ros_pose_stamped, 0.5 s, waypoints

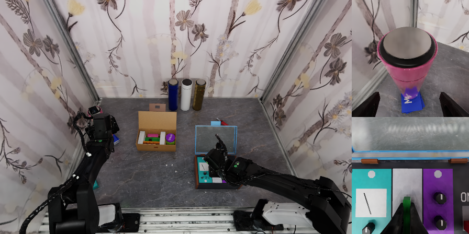R 215 -147 80, 48 1 -88, -2 -100 -2, 10. L 387 405 194, 76 44 -48, 50 -86 -1, 85. Camera -116 62 882, 62 -2 -78, -1 -100 1
right_pose: {position: {x: 0.2154, y: -0.1467, z: 0.0803}, orientation: {x: -0.969, y: 0.010, z: -0.247, w: 0.005}}
right_gripper: {position: 0.0099}
left_pose: {position: {x: 0.3866, y: 0.4053, z: 0.1943}, orientation: {x: -0.832, y: -0.222, z: -0.491, w: 0.136}}
left_gripper: {position: 0.0850}

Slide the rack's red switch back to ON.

right_pose: {position: {x: 0.2068, y: -0.1496, z: 0.0935}, orientation: {x: -0.970, y: 0.011, z: -0.245, w: 0.004}}
right_gripper: {position: 0.0242}
left_pose: {position: {x: 0.3867, y: 0.4056, z: 0.1943}, orientation: {x: -0.831, y: -0.223, z: -0.491, w: 0.136}}
left_gripper: {position: 0.0851}
